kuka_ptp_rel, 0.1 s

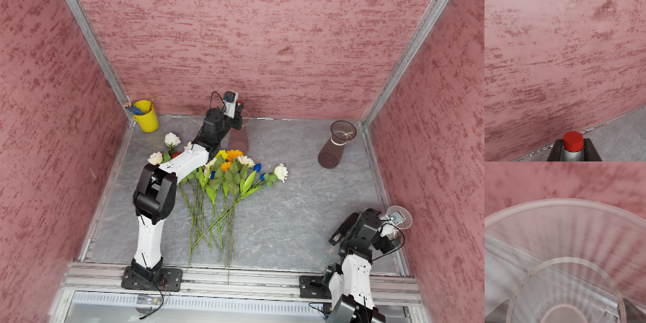R joints -25 46 8 13 34 15, 192 -502 116, 44 -83 -34, -88 -47 2, 92. L joints -25 121 94 25 0 0, 586 34 267, 91 -42 -5, -42 -91 0, 19. Camera -131 -8 988, 54 2 -84, 5 -100 1

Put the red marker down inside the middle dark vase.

R: PTP_REL {A1 0.17, A2 -0.04, A3 0.06, A4 -0.07, A5 0.14, A6 0.07}
R: GRIP(92.1)
L: PTP_REL {A1 -0.04, A2 -0.03, A3 1.54, A4 -4.24, A5 -0.21, A6 -0.03}
L: GRIP(17.2)
